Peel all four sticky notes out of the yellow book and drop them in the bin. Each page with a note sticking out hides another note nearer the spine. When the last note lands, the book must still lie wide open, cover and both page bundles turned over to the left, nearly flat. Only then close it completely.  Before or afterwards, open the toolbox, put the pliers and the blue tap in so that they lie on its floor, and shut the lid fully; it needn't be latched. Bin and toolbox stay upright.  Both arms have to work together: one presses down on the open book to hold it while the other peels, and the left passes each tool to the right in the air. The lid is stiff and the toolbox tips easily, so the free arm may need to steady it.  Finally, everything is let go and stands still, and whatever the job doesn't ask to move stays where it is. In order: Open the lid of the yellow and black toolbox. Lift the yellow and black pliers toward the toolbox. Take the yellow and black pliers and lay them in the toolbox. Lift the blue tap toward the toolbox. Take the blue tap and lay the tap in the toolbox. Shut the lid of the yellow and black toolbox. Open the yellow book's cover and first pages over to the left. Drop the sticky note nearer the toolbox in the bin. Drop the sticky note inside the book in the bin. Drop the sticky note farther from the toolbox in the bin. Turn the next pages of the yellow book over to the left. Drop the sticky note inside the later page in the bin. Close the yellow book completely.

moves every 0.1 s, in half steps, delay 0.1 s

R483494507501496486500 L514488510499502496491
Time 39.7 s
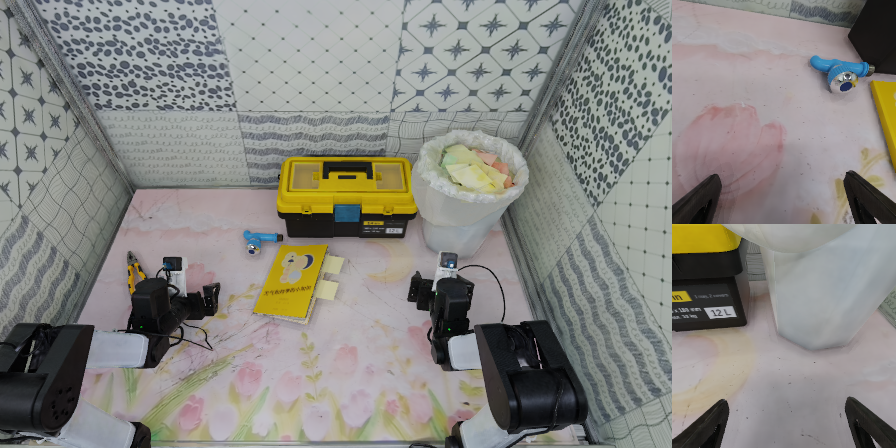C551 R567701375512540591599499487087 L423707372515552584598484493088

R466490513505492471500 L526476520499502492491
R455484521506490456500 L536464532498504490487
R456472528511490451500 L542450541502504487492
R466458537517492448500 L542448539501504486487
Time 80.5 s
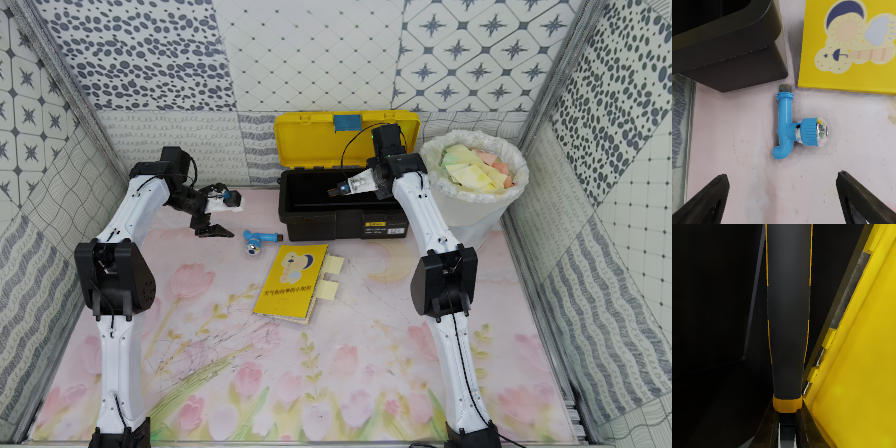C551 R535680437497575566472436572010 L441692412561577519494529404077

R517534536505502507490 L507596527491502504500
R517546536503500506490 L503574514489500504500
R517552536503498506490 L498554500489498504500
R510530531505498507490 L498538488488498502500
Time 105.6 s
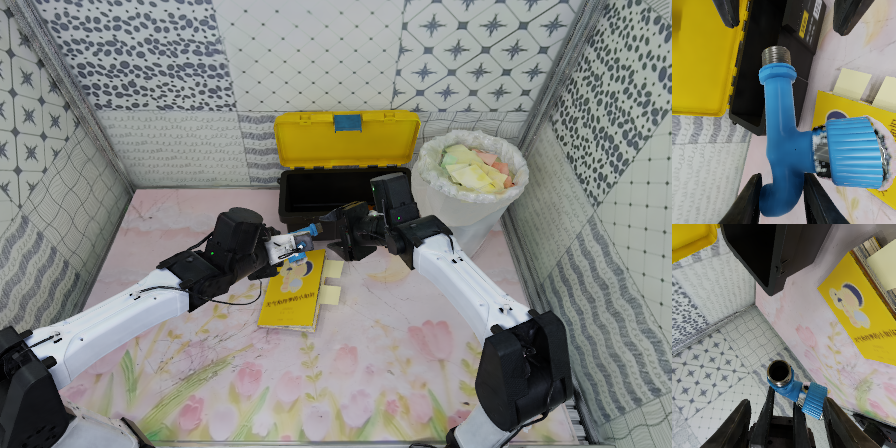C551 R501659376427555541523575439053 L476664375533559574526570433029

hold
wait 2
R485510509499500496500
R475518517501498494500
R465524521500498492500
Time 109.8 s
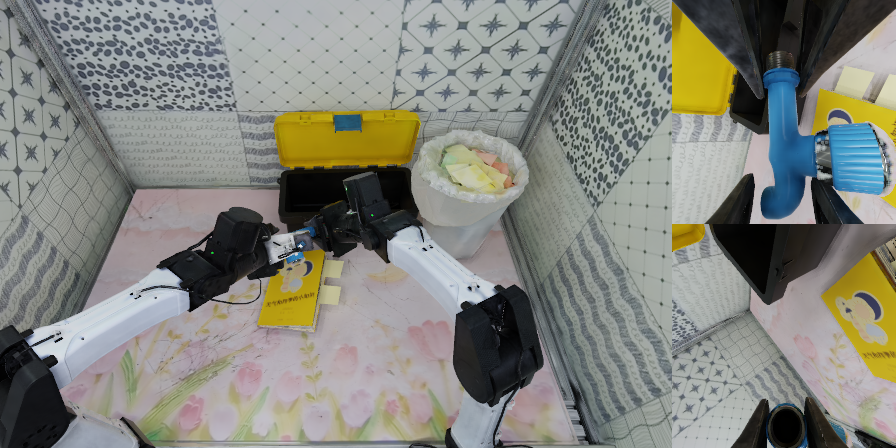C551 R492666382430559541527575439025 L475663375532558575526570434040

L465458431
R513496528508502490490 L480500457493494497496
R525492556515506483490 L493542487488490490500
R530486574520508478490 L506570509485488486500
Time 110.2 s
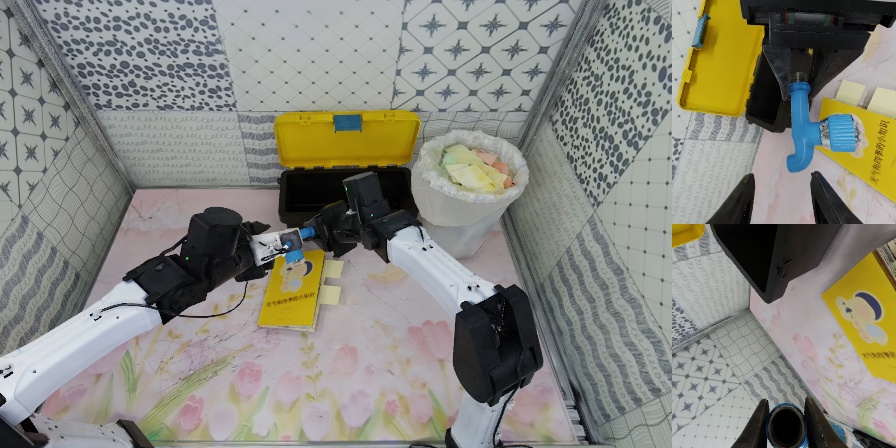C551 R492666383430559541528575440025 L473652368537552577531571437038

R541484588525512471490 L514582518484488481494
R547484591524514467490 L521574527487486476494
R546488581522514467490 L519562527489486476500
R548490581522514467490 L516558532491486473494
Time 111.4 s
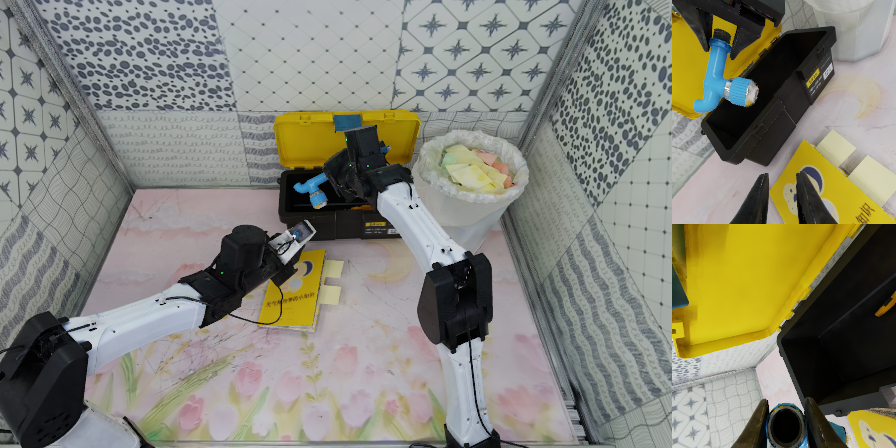C551 R503659421458557570550580465026 L486670378549541577565542437017

R534524571517512481490 L512562532492484467494
R526538562512510488490 L517562536493482463494
R517552556511508494490 L522568541492480457494
R513560557512508498490 L522574541490480455500
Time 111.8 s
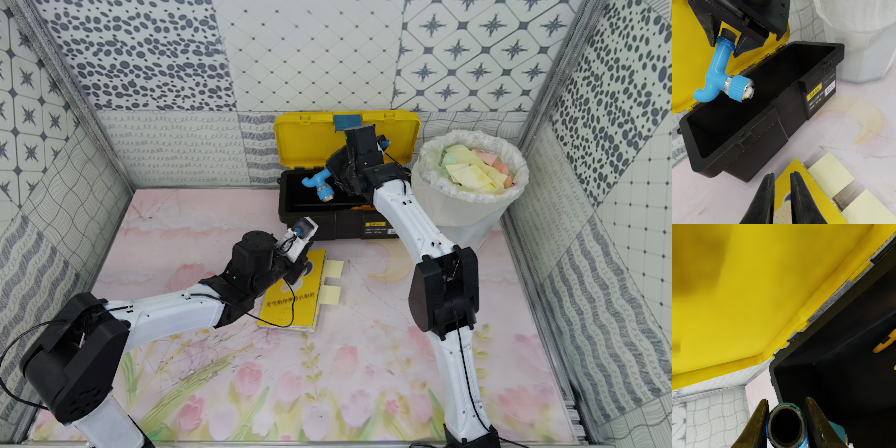C551 R506665431464557574555577468026 L490676384551533579575527440009

R510560553512508498490 L521570539491478453492
R507568550510508498490 L522560541493478450494
R505576548506508499490 L512536530495482464500
R503584546504510497490 L500512522500486478500
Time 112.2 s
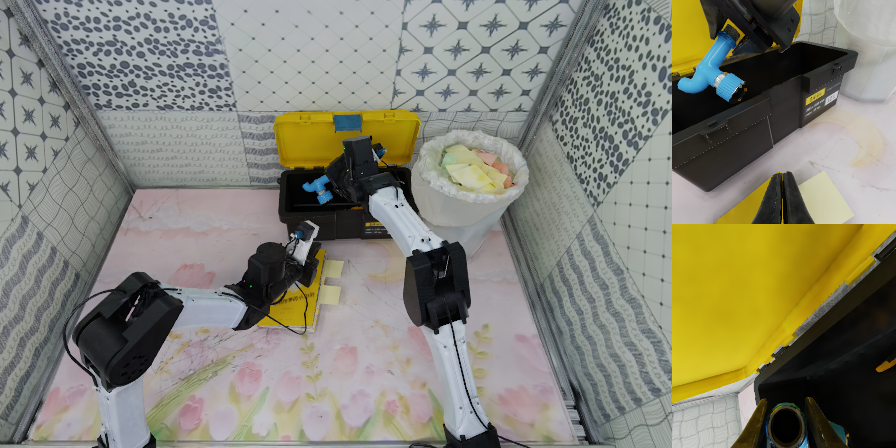C551 R505676437465555576555578470026 L495688389552527581583506444000

R507560537504508497490 L492494514502488489500
R503550528501510496490 L490496510503490495500
R500500500500500500490 L500500500500500500500
R500500500 L500500500500500500500
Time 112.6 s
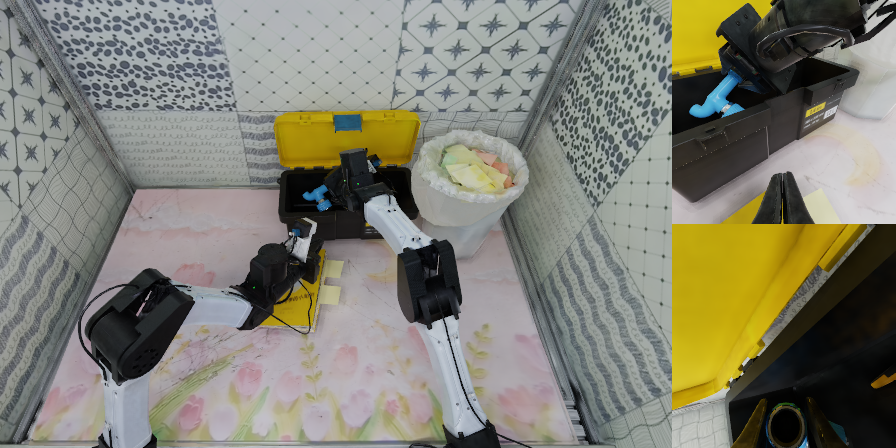C551 R504687440466556575556577468026 L496686391553521582584498446000

hold
hold
L498504500
L498504500
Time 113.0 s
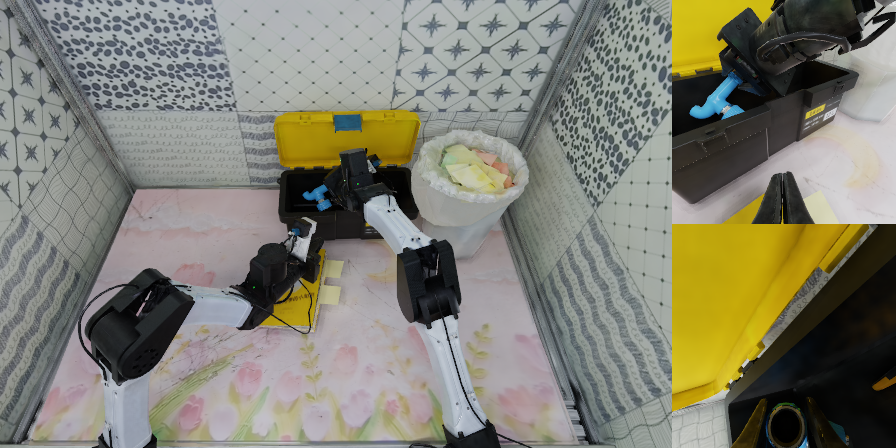C551 R504687440466556575556577468025 L496686391553520582584498446000

L498504500
L498504500
L498504500
L498504500
L498504500
L498504500
L498504500
L500504498
R496494503502502500490 L500504498
R492486510504506501490 L500504500
R482488514506508501490
R473490517507510503490
R468496522511510502490
R473510527511512502490
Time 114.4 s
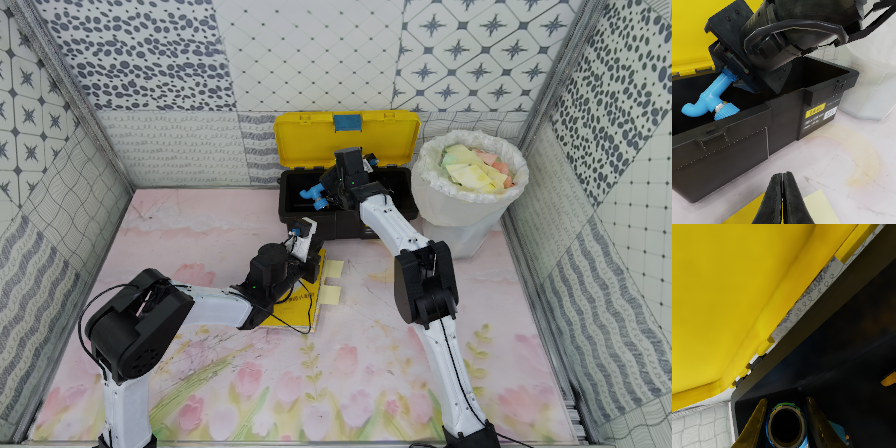C551 R501685440467555577555577468025 L496686391553521582584498446000

R488516525506512501490
R499510527507510503490
R504510524507508495490
R506518521506506487490
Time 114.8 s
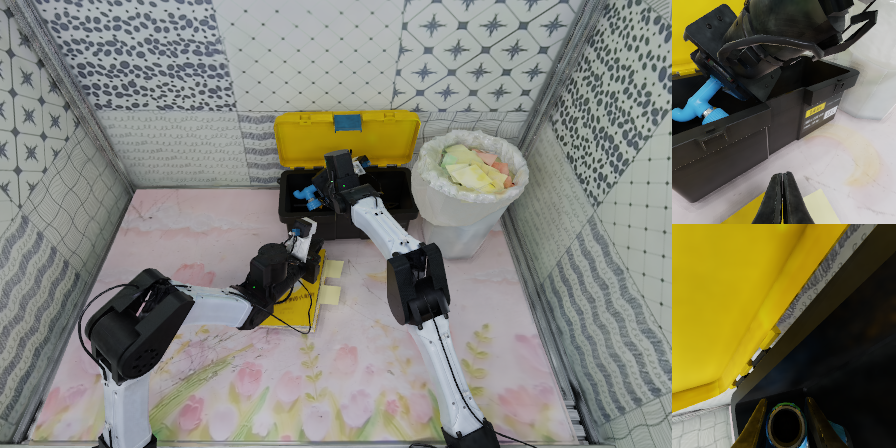C551 R497687441469555578554577467025 L496686391553521582584498446000

R504528520503504483490
R501536514501504482490
R500540510497504484490
R501542508494508489490
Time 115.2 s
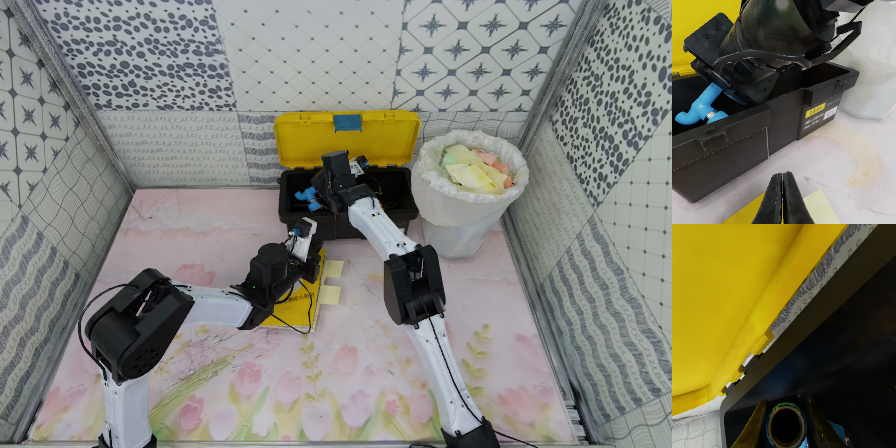C551 R497690441473557578558574466025 L496686391553521582584498446000

R504530511497506493490
R506528511497508496490
R506526511496508499490
R506524511496510501490
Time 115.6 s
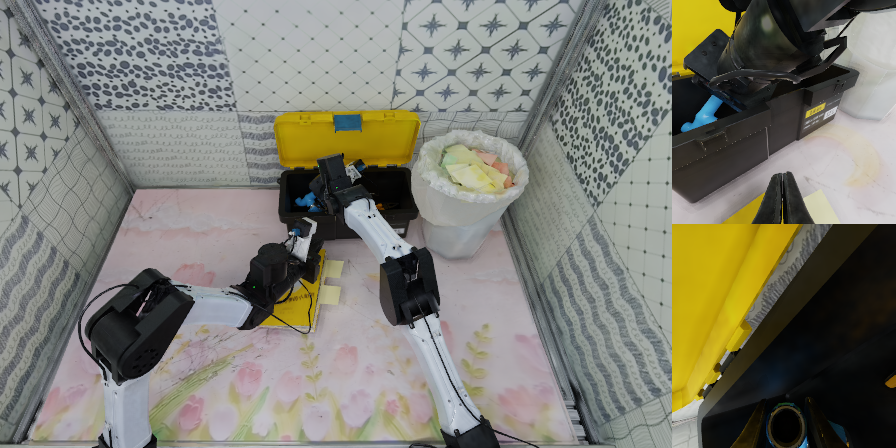C551 R497694441476561576560570462025 L496686391553521582584498446000

R504526511496510503490
R503530507494510503490
R503530507495510505490
R502524510496508503490
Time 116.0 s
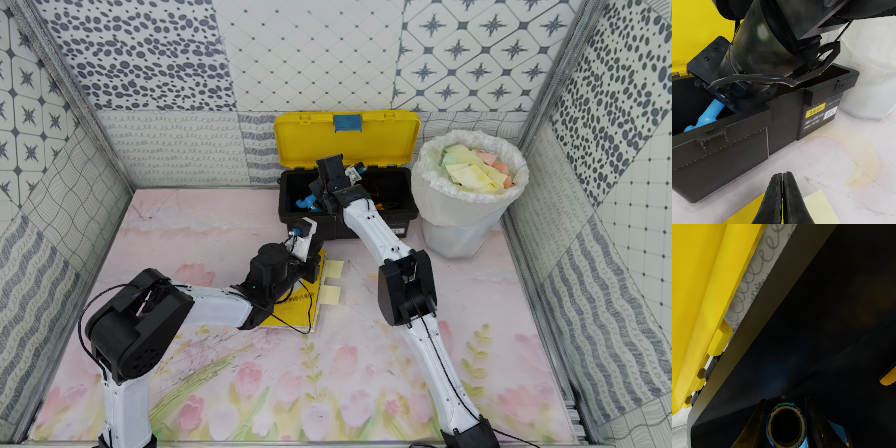C551 R497696441478563574558569458025 L496686391553521582584498446000

R502518510498508502490
R502512512502506502490
R503512507
R504512509
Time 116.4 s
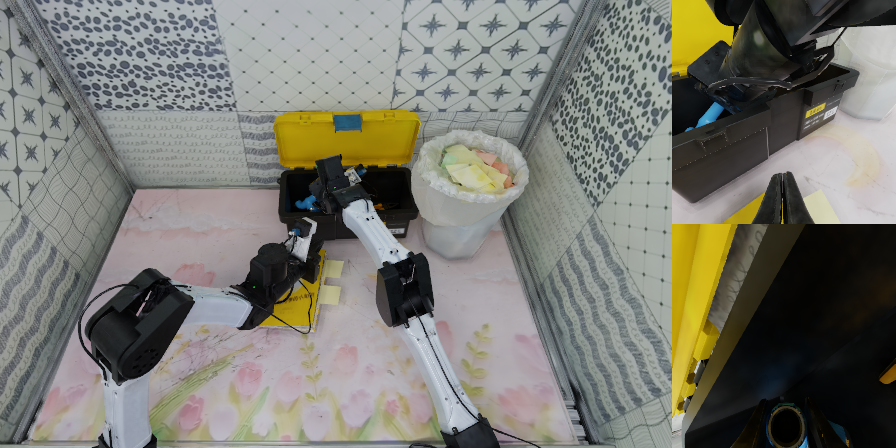C551 R497698441478565573557569455025 L496686391553521582584498446000

R502502512504504499490
R500494512506504501490
R500498508
R502510502
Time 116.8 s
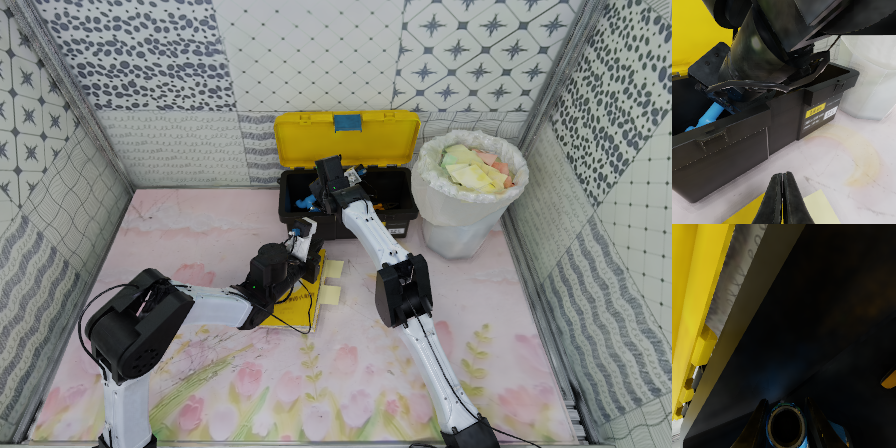C551 R498698442480564574556570455025 L496686391553521582584498446000

R500508502
R500506502
R500504502
R500504500
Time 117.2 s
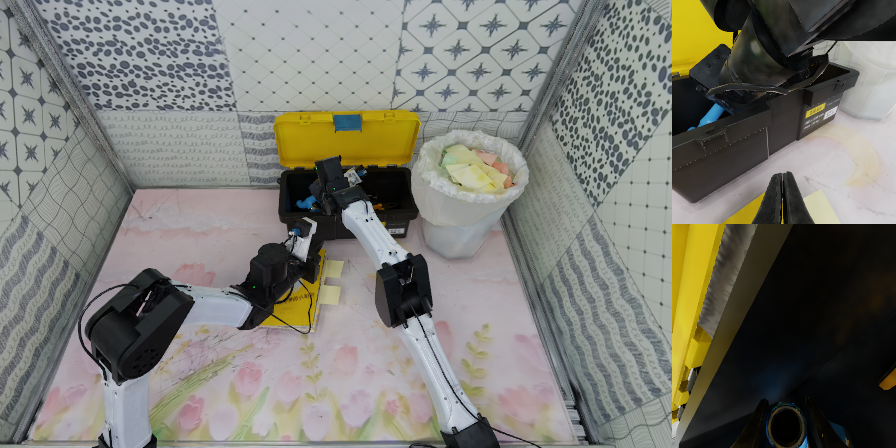C551 R498699442480564574556569455026 L496686391553521582584498446000

hold
hold
R500494500
R500494500
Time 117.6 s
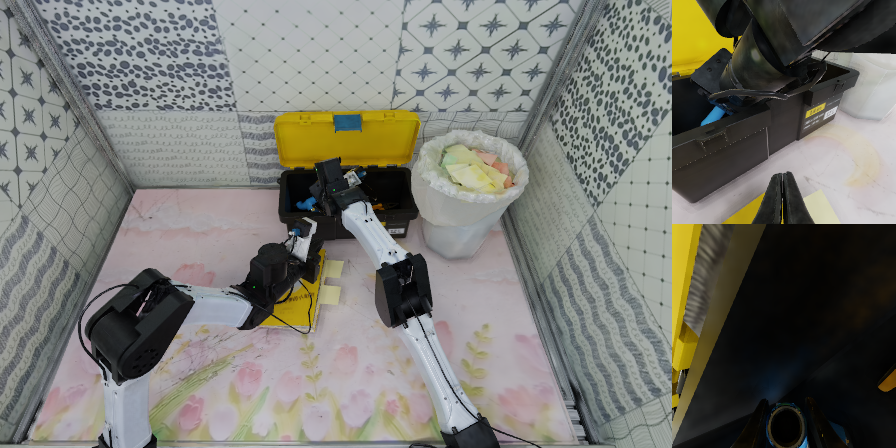C551 R498700442480564574556569455026 L496686391553521582584498446000

R500494500
R500494500
R500494500500500500514
R500494500500500500511
R500494500500500500509
hold
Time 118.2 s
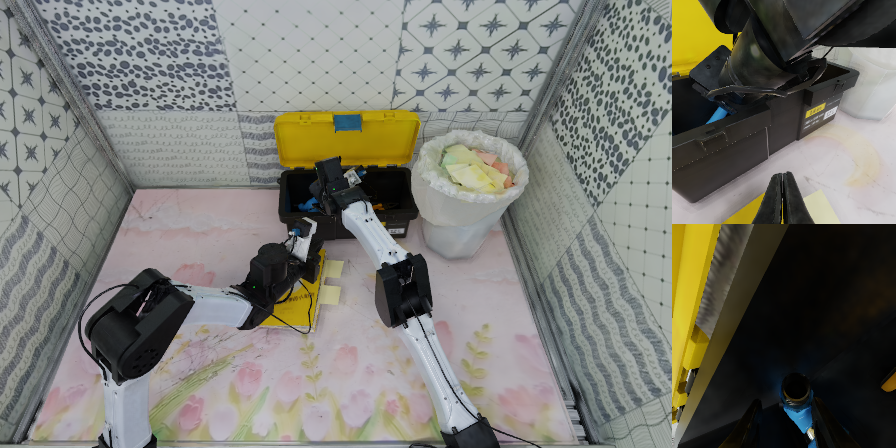C551 R498699442480564575556570455036 L496686391553521582584498446000

R502506498
R500508498
R502496500503496495500
R500484502509492492500
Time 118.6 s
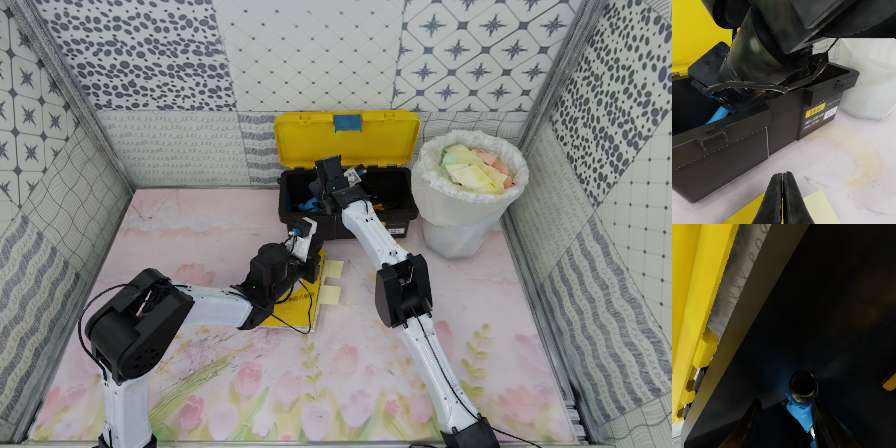C551 R498698442480563575556570456036 L496686391553521582584498446000

R503472504515488493500
R501438506522486496500
R505414505523488506500
R501404508523490514500
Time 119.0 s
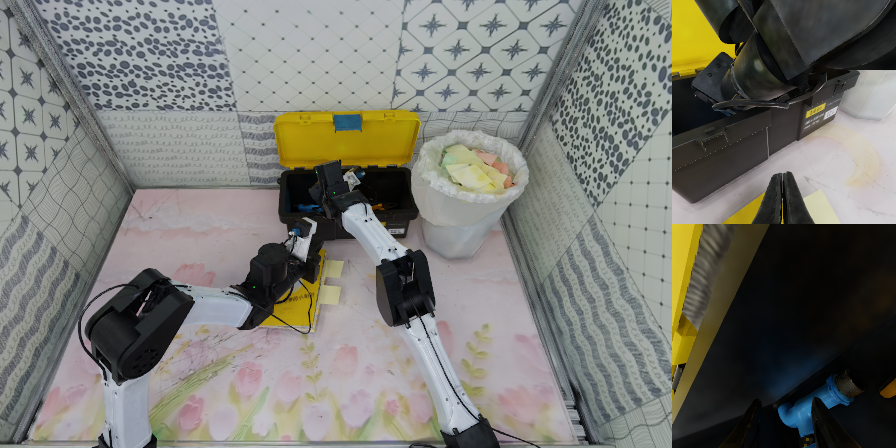C551 R497701442479562575560569460036 L496686391553521582584498446000

R503390506520494519500
R509378506516498521500
R514372497512502518500
R516376489508502513500
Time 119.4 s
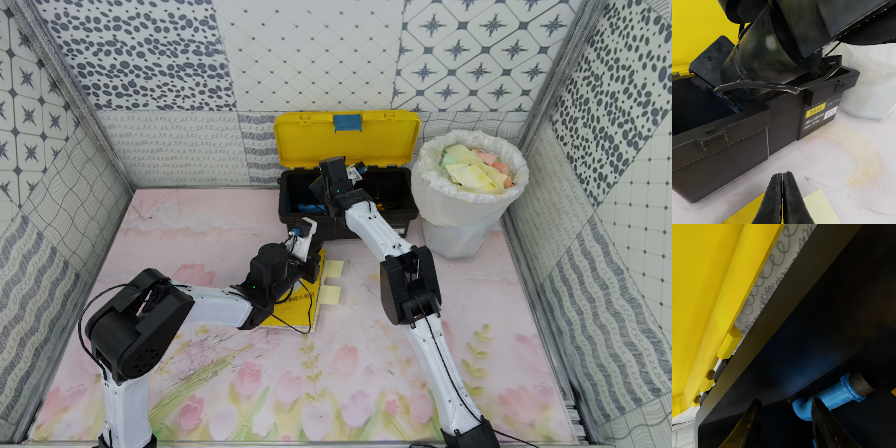C551 R497694442475558578557574464036 L496686391553521582584498446000

R515388485506502509500
R513396481503502507500
R515404481503502507500
R515414481503504506500
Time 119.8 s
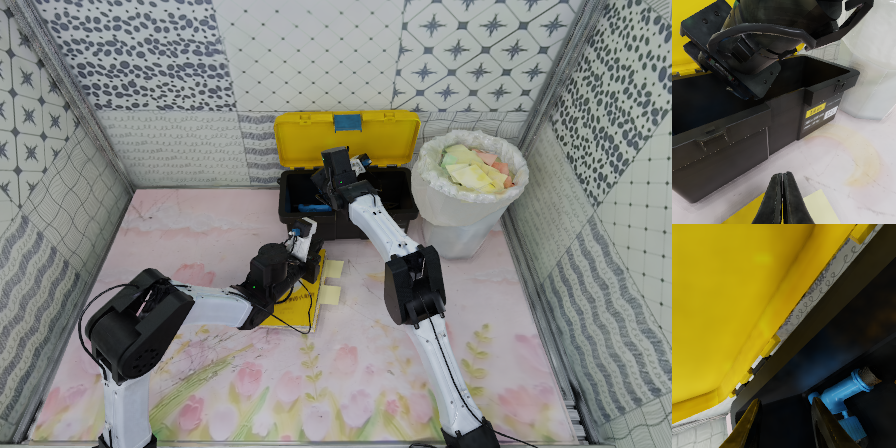C551 R499686441474557578554575463036 L496686391553521582584498446000

R515420481503502506500
R513424483505502505500
R514426485505504503500
R515428485505504503500
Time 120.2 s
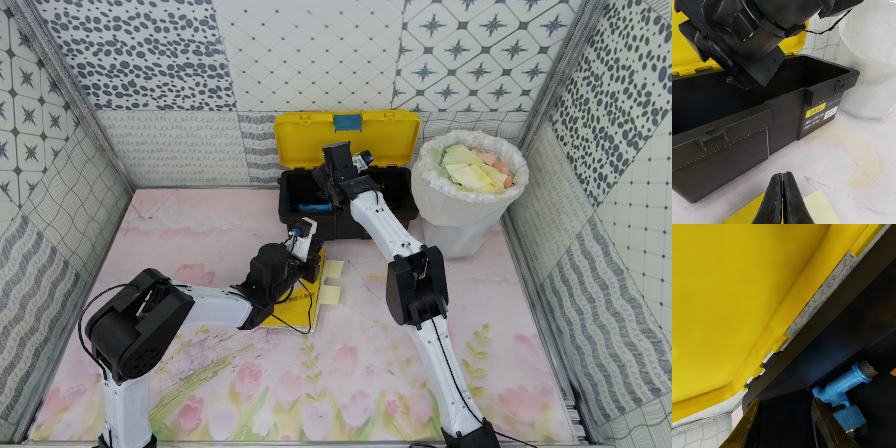C551 R499682440474557578553576462036 L496686391553521582584498446000

R515432485505504503500
R516432487505504503500
R512432490507502503500
R513438492507502503500
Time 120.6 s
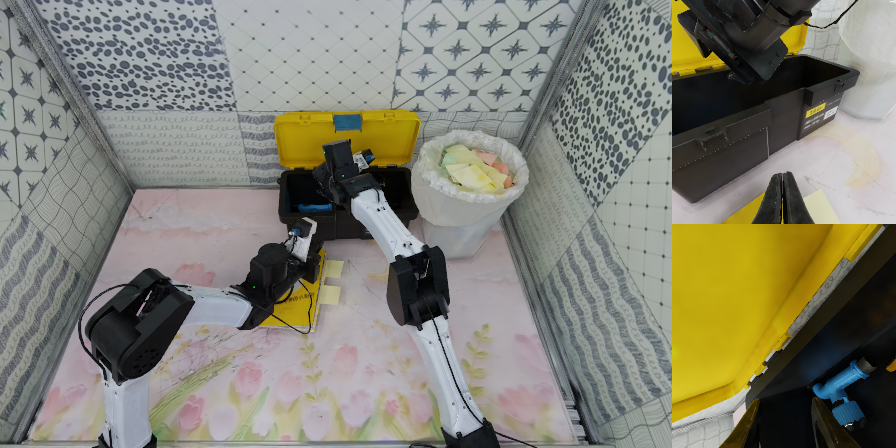C551 R500680439475558577553575460036 L496686391553521582584498446000

R511438492507502503500
R511438492509502504500
R511436494509502504500
R509442494509502502500
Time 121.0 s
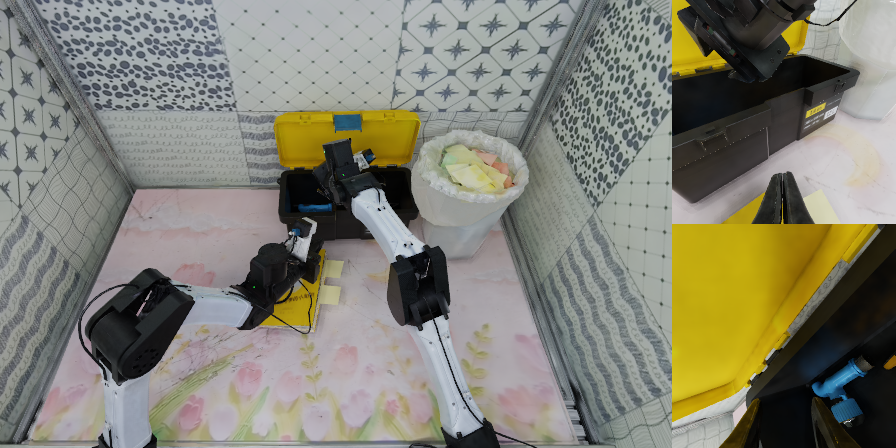C551 R500678438475558577552575460036 L496686391553521582584498446000

R506464499507500503500
R504494501
R502516502
R500522502
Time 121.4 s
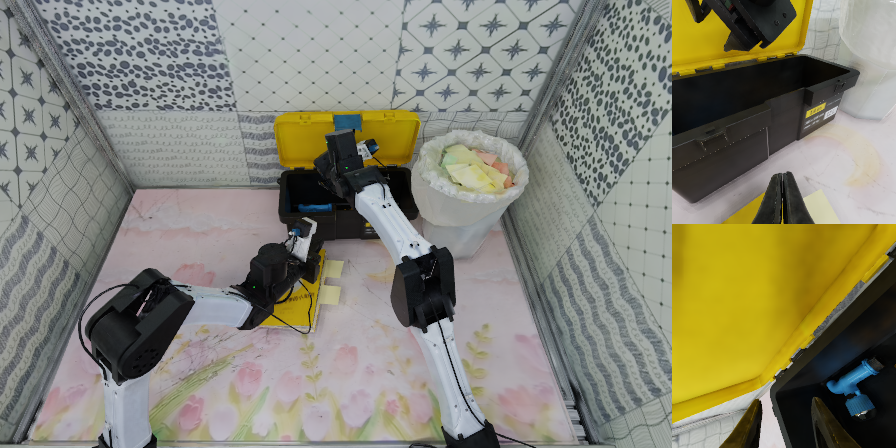C551 R501670437475554580551578464036 L496686391553521582584498446000

R500518502
R498508502
R498506502
R496506503
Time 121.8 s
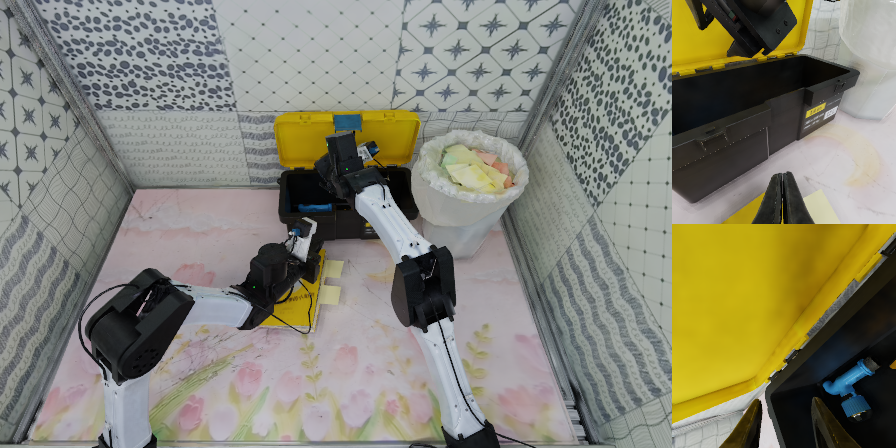C551 R501672437475555580551577463036 L496686391553521582584498446000

R496504501
R496502501
R496502501
R496504501
R498504500
hold
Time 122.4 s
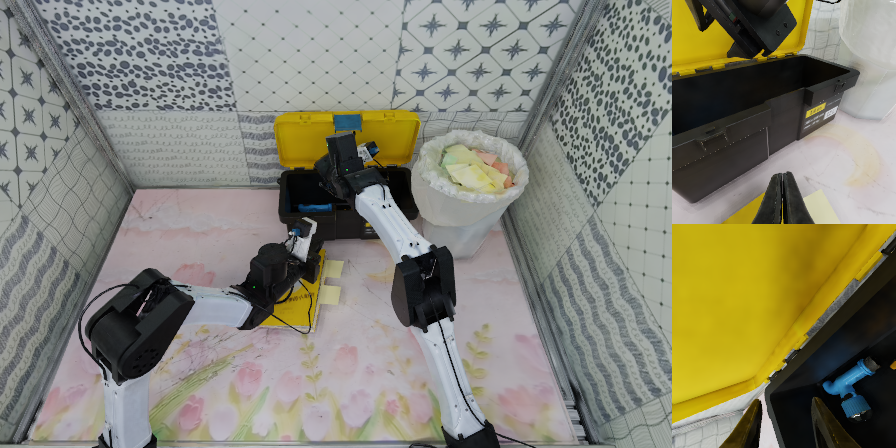C551 R501672438474555580551578463036 L496686391553521582584498446000

hold
R498504500
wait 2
R502484502509504504500
R505464503518508511500
R510452498521510516500
R515418495528514521500
R523378492540520527506
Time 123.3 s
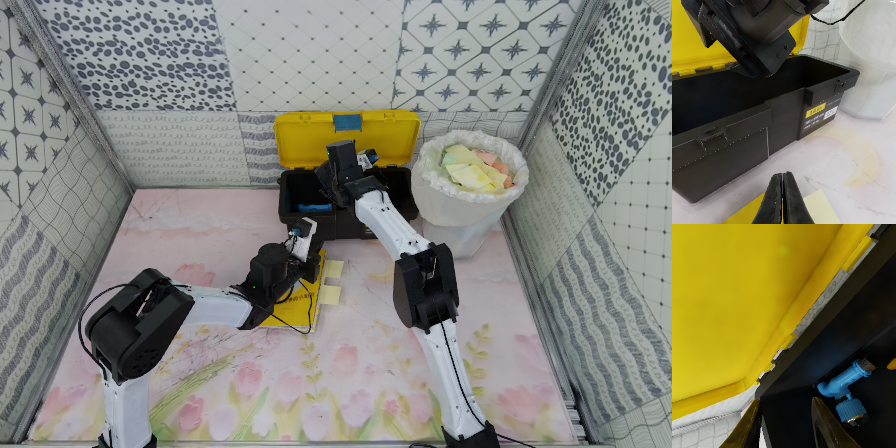C551 R501677437474554580549579463036 L496686391553521582584498446000

R530356488547524534506
R534360486549526536507
R534372486550528538500
R534388486548526538505
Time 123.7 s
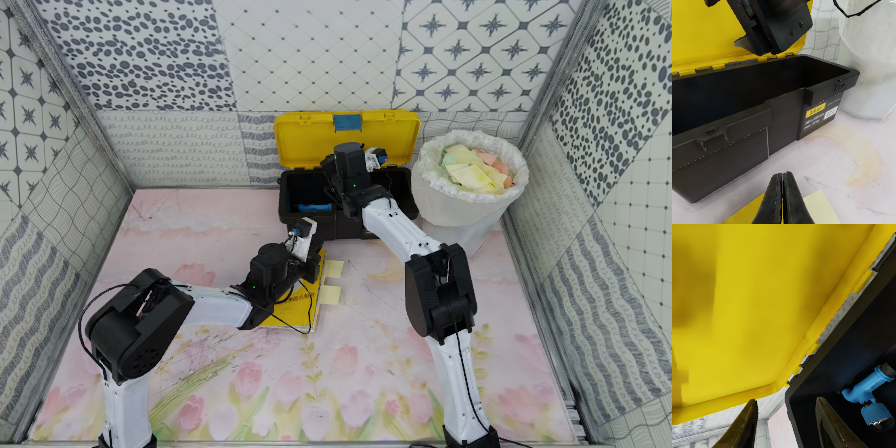C551 R505665435477537590536589473043 L496686391553521582584498446000

R536398485546526538500
R534400486546524538505
R532396486548524538500
R530394486550522538505
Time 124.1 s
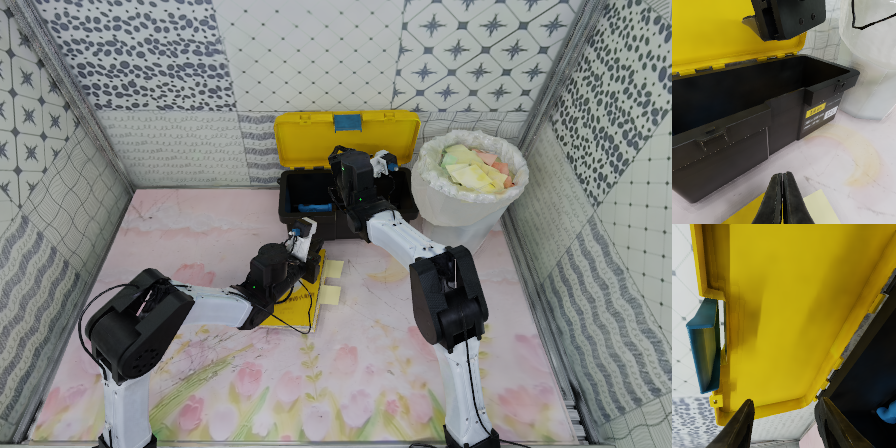C551 R510658434483517597521597486049 L496686391553521582584498446000

R528398485551522535500
R526416485545520532500
R522440488536518528500
R517466491524514520500
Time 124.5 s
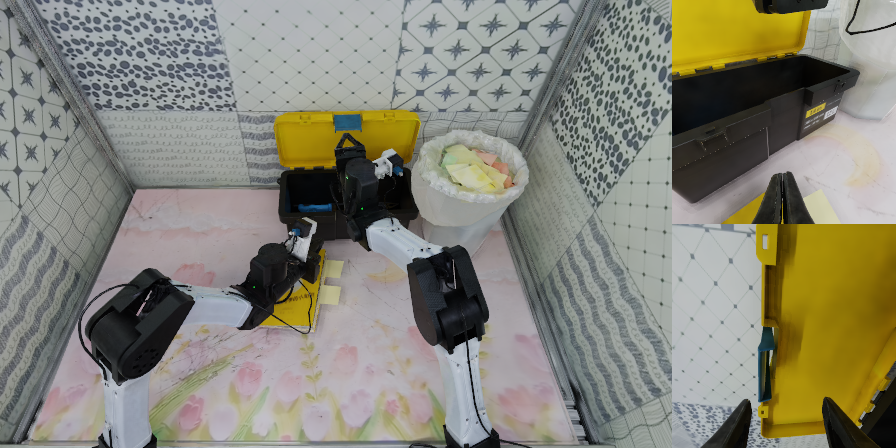C551 R513648434492494600507600506053 L496686391553521582584498446000

R509488494513508514500
R501508496503504507500
R495522497
R496528499
